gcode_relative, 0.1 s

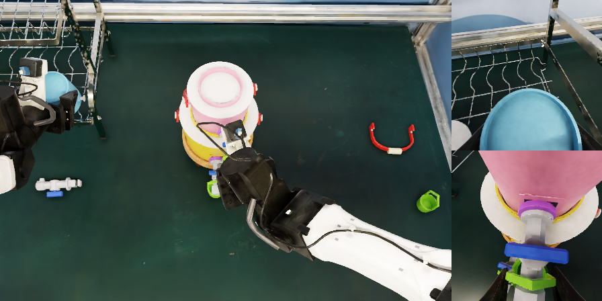R 317 -57 126, 71 25 -66, 34 -94 2, 46. L 493 304 106, 89 -16 -43, -20 -98 -4, 76. Camera -4 4 866, 43 -6 -90, -3 -100 5

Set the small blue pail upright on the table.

T1 G91 G1 X-2.3 Y-0.7 Z3.8 A0.3 B-0.2 C0.1 S46.3
T2 G91 G1 X-1.0 Y-0.8 Z1.3 A0.1 B-1.0 C0.0 S63.9
